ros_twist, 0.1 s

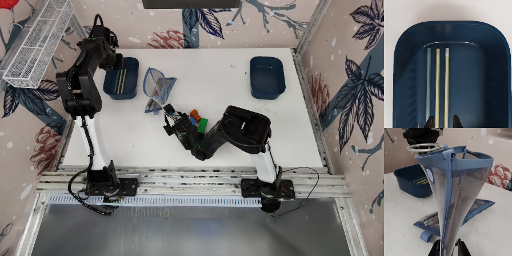R 290 91 122, 84 53 -12, 54 -83 14, 15. L 541 352 118, 44 7 -90, 6 -100 -4, 17. Camera -198 -36 882, 47 3 -88, 1 -100 -2

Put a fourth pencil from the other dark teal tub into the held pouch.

right_twist: {linear: {x: 0.002, y: 0.003, z: 0.001}, angular: {x: -0.02, y: -0.02, z: -0.01}}
right_gripper: {position: 0.000}
left_twist: {linear: {x: -0.004, y: 0.004, z: -0.001}, angular: {x: 0.00, y: 0.00, z: 0.00}}
left_gripper: {position: 0.016}
